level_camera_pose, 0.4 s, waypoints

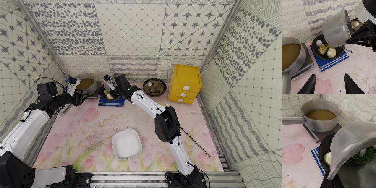R -197 609 531, -65 55 52, 58 -9 81, 5. L -334 548 449, 45 48 75, 86 -2 -50, 50. Camera 800, 1 78 63, 100 -1 0
R451652383435555552558491581005 L417637362545548575586498450050

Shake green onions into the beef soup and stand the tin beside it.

R444639390426529560559486579000
